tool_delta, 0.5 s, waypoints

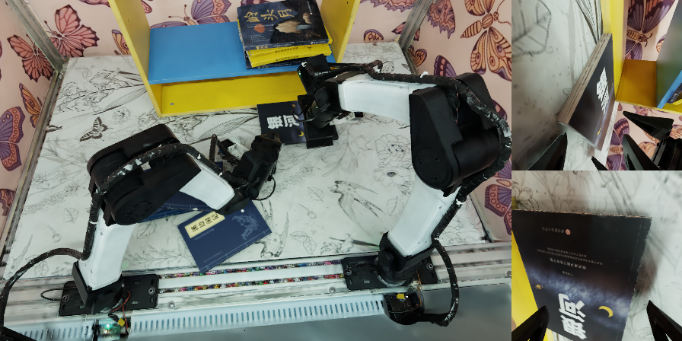R 144 668 507, -5 93 36, 16 37 -92, 93. L 43 675 458, 33 35 88, 13 -94 33, 54. Camera 710, 0 87 49, 100 0 0

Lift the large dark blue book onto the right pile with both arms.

R500500515499500502501 L500500500500500500501
